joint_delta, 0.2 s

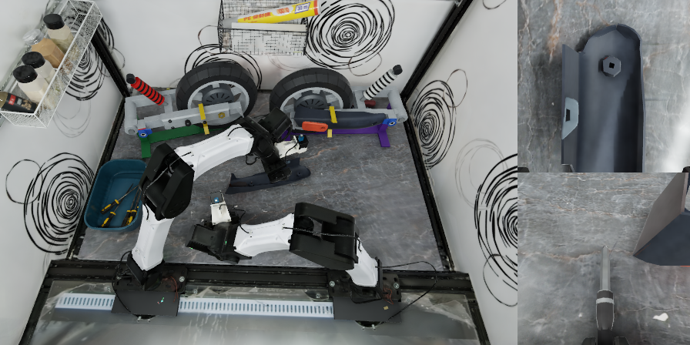R joints 81 120 71 -13 48 54, 196 114 42, 78 19 -59, 24 -97 1, 10. L joints -43 123 102 -48 11 25, 342 -64 93, 13 -37 -92, -95 -32 0, 87. Camera -130 -11 886, 49 2 -87, 3 -100 0

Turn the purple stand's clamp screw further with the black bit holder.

R498521493532518500490 L500500500500500500501
